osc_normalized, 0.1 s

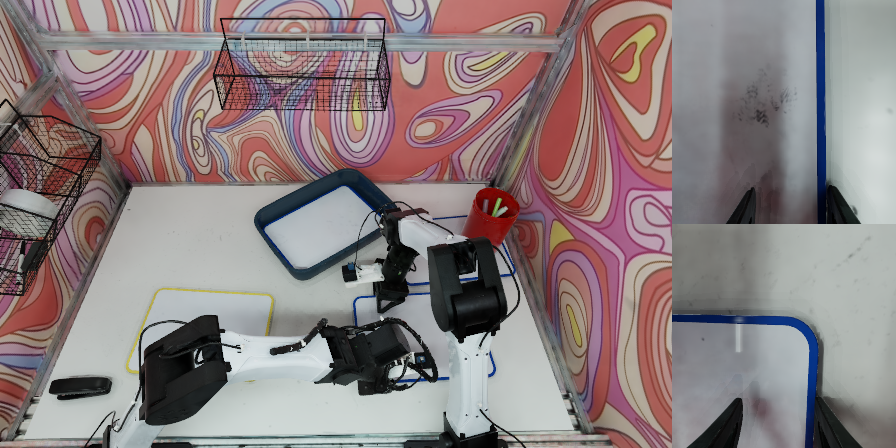R 334 -182 20, -23 26 -94, 97 5 -22, 51. L 165 -182 20, 22 -44 -87, -98 -5 -22, 48. Camera -120 -74 868, 63 0 -77, -1 -100 0

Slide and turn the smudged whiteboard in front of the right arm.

[0.018, -0.006, 0.058, 0.000, 0.000, 0.000, -0.05, -0.017, 0.007, 0.057, 0.000, 0.000, 0.000, 0.04]
